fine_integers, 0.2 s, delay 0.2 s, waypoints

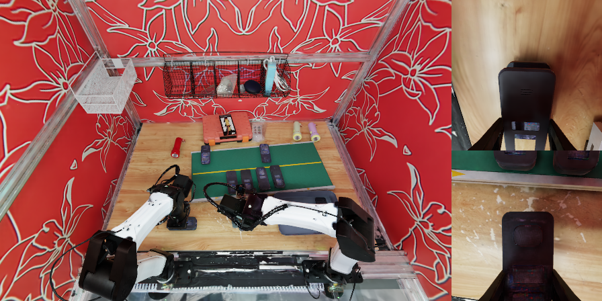R 179 12 74, 32 5 -95, 15 -99 0, 47. L 172 258 45, -2 5 -100, 100 1 -2, 47. Camera -99 63 864, 61 2 -79, 0 -100 -2
17895,1219,7354,-30676,-2368,-5029,4720,17164,25836,4487,-21774,-22039,-334,4679

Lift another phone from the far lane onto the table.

17417,1647,4690,-30843,-1657,-5276,308,17138,25831,4481,-21729,-22042,-226,248
